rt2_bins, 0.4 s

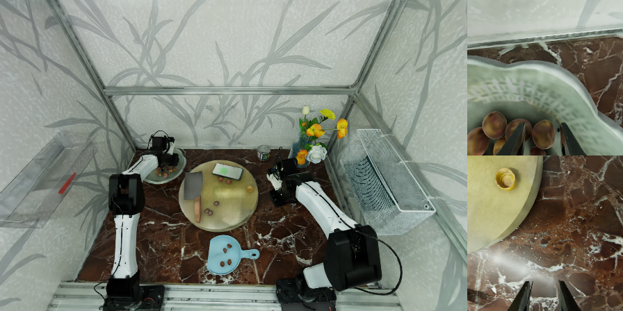R 305 -242 135, 30 12 -95, 35 -94 -1, 31. L 626 258 45, 61 -11 -78, -18 -98 0, 36. Camera -112 -62 888, 67 -1 -75, -3 -100 -2

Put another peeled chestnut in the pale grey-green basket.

0 128 128 128 128 128 128 175 128 129 130 128 131 128 163
